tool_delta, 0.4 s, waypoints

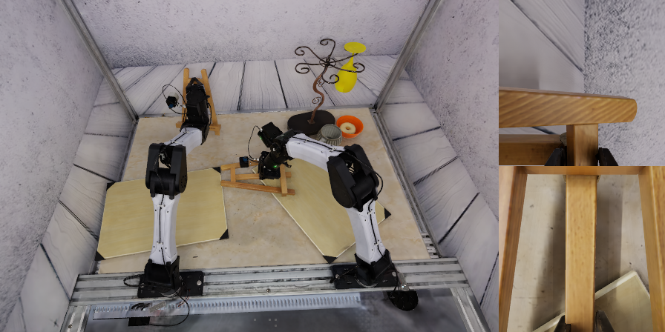R 28 846 521, -37 93 3, -4 -5 100, 19. L -228 654 829, -21 -8 97, -2 -100 -9, 23. Camera 891, -2 83 55, 100 2 0

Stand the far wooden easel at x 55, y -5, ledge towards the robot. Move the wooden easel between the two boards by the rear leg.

R487489523506499502481 L460522505488511500477
